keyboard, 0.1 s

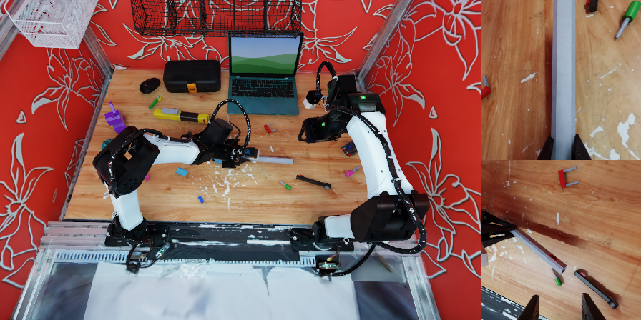R 209 664 424, -31 92 26, 93 24 27, 36. L 32 826 434, 75 65 14, -12 34 -93, 19. Camera 869, 1 89 46, 100 -1 0

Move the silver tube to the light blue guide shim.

R> a10 f4 k1 q2 j1 x1 L> a2 r2 w1 i2 e1 l2 x6
